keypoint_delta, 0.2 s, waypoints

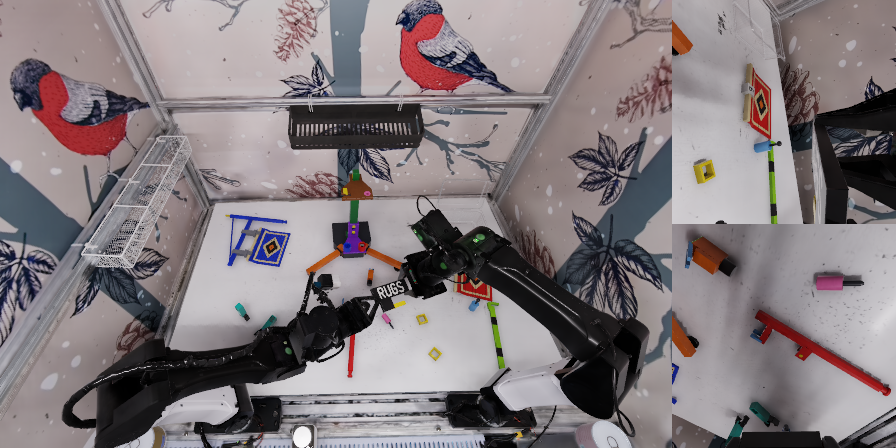R 165 665 369, -36 92 18, 34 31 -89, 32. L 76 671 323, 74 24 63, 41 -90 -14, 45. Camera 876, -1 76 65, 100 1 0

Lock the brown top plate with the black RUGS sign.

R499499499510510470488490527 L514490514502478497507488502
